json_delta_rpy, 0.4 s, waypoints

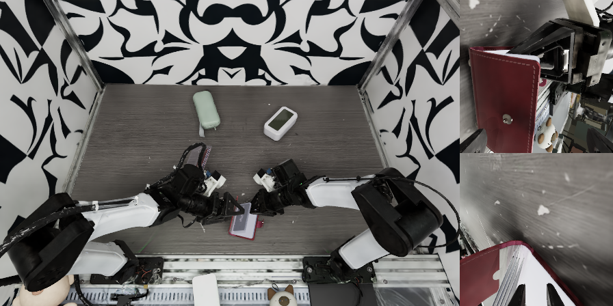R 178 -59 23, -9 73 -68, 7 -68 -73, 18. L 142 5 89, -10 -85 -52, -3 -51 86, 87. Camera -93 18 839, 51 -1 -86, 0 -100 1

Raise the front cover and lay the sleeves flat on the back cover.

{"right": {"position": {"x": -4.7, "y": -31.1, "z": 7.2}, "rotation": {"roll": 0.2, "pitch": 0.0, "yaw": 0.0}}, "left": {"position": {"x": -2.9, "y": -10.9, "z": -2.0}, "rotation": {"roll": 3.0, "pitch": 0.0, "yaw": -1.6}, "grip": 0.97}}
